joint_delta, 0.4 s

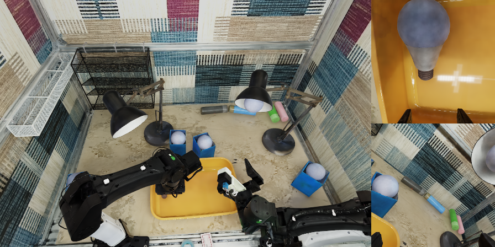R joints 84 61 22 43 78 -45, 193 -96 240, 99 10 -1, 8 -76 65, 89. L joints -53 82 63 -69 -13 -57, 176 136 109, 18 12 -98, 8 -99 -11, 41. Camera -163 71 886, 65 0 -76, 1 -100 0

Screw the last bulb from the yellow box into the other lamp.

R521510478574531452501 L499489483490482488499
